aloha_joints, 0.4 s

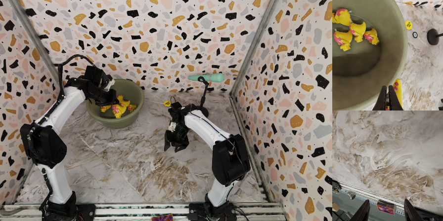R joints 26 98 79 -74 -21 22, 239 -125 127, -18 30 -94, 3 -95 -31, 49. L joints -13 112 111 -59 19 -13, 452 146 221, 40 -43 -81, -17 -90 40, 3. Camera -161 -72 876, 65 -4 -76, -2 -100 3
[-0.224, 1.948, 1.937, -1.035, 0.335, -0.234, 0.04, 0.448, 1.702, 1.380, -1.296, -0.364, 0.380, 0.53]

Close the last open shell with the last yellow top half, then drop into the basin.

[-0.155, 2.221, 2.104, -0.801, 0.286, -0.047, 0.00, 0.448, 1.702, 1.380, -1.296, -0.364, 0.380, 0.54]
